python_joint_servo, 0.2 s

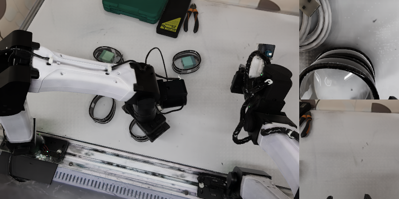R joints 3 65 20 19 0 -1, 340 -280 126, 91 6 -42, 7 -100 0, 28. L joints -67 110 77 -58 1 -31, 134 -17 40, -1 0 -100, -59 -80 0, 89. Camera -85 -81 698, 42 10 -90, 22 -98 0
right.servo_j([0.051, 1.134, 0.357, 0.330, -0.003, -0.017])
right.gripper.move(0.028)
left.servo_j([-1.178, 1.924, 1.339, -1.006, 0.016, -0.533])
left.gripper.move(0.089)

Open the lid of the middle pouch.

left.servo_j([-1.173, 1.924, 1.315, -0.982, 0.019, -0.532])
left.gripper.move(0.090)
